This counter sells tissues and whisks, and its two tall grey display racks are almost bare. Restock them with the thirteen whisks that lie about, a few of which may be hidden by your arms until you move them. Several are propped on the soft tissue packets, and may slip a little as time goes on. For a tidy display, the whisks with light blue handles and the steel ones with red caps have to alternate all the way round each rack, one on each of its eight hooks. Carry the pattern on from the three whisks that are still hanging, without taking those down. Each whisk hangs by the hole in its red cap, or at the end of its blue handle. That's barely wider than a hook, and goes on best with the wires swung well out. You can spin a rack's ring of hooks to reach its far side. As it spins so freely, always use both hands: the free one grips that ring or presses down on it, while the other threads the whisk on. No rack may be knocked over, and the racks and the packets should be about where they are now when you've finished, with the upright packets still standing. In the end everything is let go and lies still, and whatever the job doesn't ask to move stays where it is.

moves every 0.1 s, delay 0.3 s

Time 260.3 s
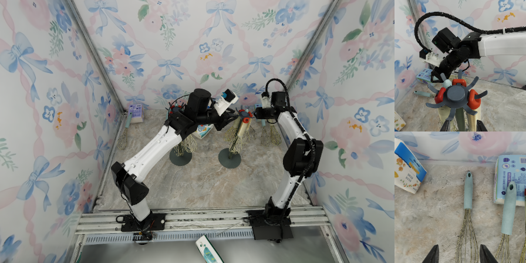C553 R594683419489575565599505511039 L541622360589527536537503407026

R500542515486502497500 L503491503500478494500
R500538514488502498500 L502491504500479494500
R499538511489502499500 L502491503500480494500
R497534507491501500500 L501490504500481494500
R496530505493501501500 L501491503501483495500
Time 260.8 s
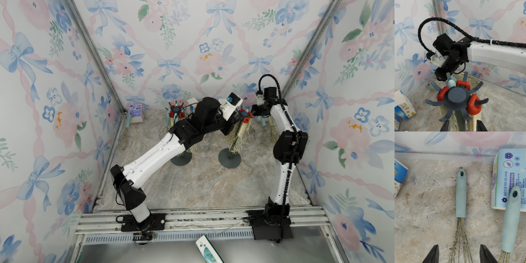C553 R595693431496582556600500508039 L543622358579527555556502417026

R495526504494500501500 L502491503501486495500
R495521502495500501500 L502491504501489495500
R495519502495500501500 L503491503500491495500
R494518500495500501500 L504492502500493495500
R494518501495500501500 L506492501500494495500
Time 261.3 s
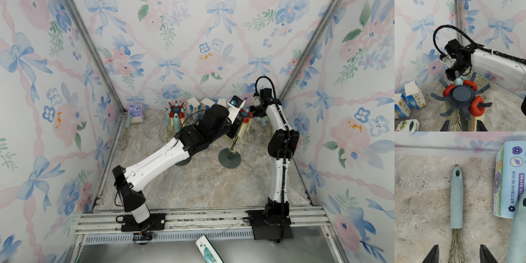C553 R596702436498585552600499506039 L543622358568527569571502429026

R494521499495500502500 L507495501500495496500
R494521499495500502500 L508496501500495496500
R494521499495500502500 L509497501500495497500
R494519499496500502500 L509498501500496497500
R494516498496500502500 L510499501500497497500
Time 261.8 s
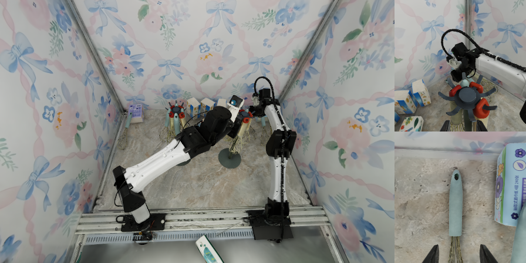C553 R596705438498585552600498506039 L542620358562525574576502435026

R494513497496500502500 L510502502
R494512497496500502500 L511502502
R494512497496500502500 L511502502
R494513497496500502500 L510501501
R494512496496500502500 L506498501
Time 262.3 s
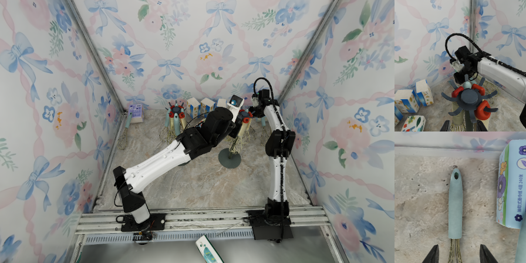C553 R596707439498586552600498506039 L541619358560524577579501438026

R495509496497500501500 L502495500
R498503498 L500494500
L500496500
hold
hold
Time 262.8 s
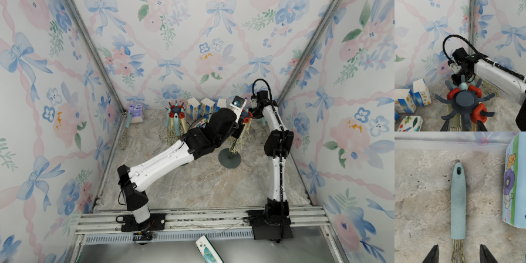C553 R595710438498587549600499506039 L544620359560524577579500439026

hold
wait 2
R500510510504500500500 L502505500499501501500
R499521520507501500500 L504510501499501502500
R499522519507501500500 L504510501
R498527521507501500500 L506514502498501503500
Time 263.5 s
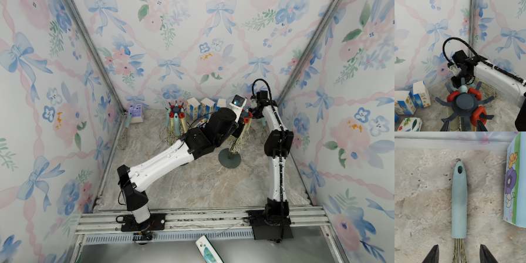C553 R594710438498587549600499506039 L544619359560523577579499439026

R497527521507501500500 L507516503498501504500
R496525523508501500500 L508517503498501504500
R496522518506500500500 L506515502498501503500
R497520514504500500500 L505514501498501503500
R498517511 L505514501498501503500
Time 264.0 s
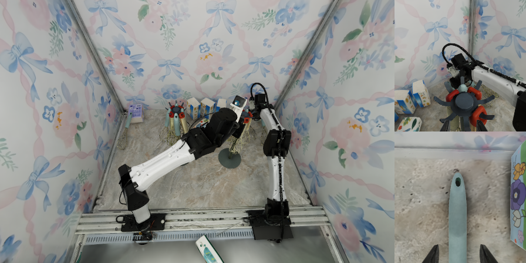C553 R595717443498584554600499505039 L545621359560524577579500439026

R498513511 L506515502498501504500
R498507510503500500500 L506516502498501504500
R498503510504500500500 L505513501498501503500
R498503508503500500500 L503509500
R498504509503500500500 L502507499
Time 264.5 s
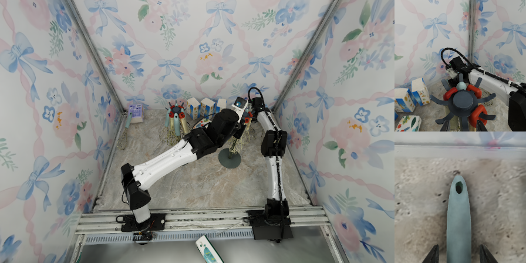C553 R594726448498583556600500504039 L546624360559526576579500439026

R498508509 L502507499
R498508507 L502507499
R498505505 L502507499
R497502503 L502507500
R497499503 L501507500
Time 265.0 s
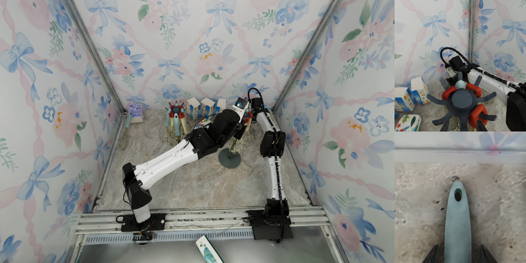C553 R594727449498582558600500504039 L547625360559527576579501439026

R498499502 L501506500
R498500502 L500504500
R498500502 L500503500
R498500502 L500503500
L500502500
